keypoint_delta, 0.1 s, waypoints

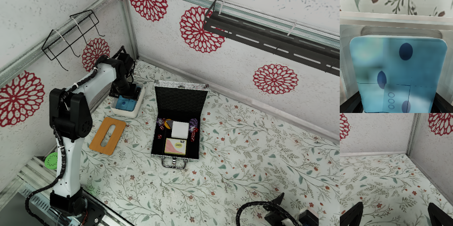R 399 649 9, 73 22 64, 67 -7 -74, 93. L -210 723 491, 0 99 11, 98 2 -18, 86. Camera 764, -1 87 49, 100 1 0

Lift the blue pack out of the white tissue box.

R500500500 L493473488509497504500500506
